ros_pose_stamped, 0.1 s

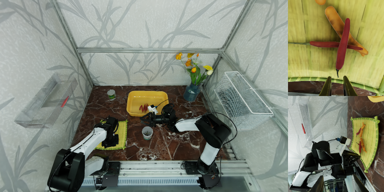R 251 66 167, 0 99 -13, -2 -13 -99, 43. L 137 269 36, -1 1 -100, 14 -99 -1, 18. Camera -128 59 868, 64 -1 -76, 0 -100 0
right_pose: {position: {x: 0.2510, y: 0.0659, z: 0.1669}, orientation: {x: -0.750, y: 0.009, z: 0.009, w: 0.661}}
right_gripper: {position: 0.0431}
left_pose: {position: {x: 0.1372, y: 0.2689, z: 0.0356}, orientation: {x: -0.998, y: -0.070, z: 0.005, w: 0.004}}
left_gripper: {position: 0.0180}

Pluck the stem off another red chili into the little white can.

right_gripper: {position: 0.0439}
left_pose: {position: {x: 0.1403, y: 0.2679, z: 0.0265}, orientation: {x: -0.998, y: -0.070, z: 0.004, w: 0.001}}
left_gripper: {position: 0.0184}
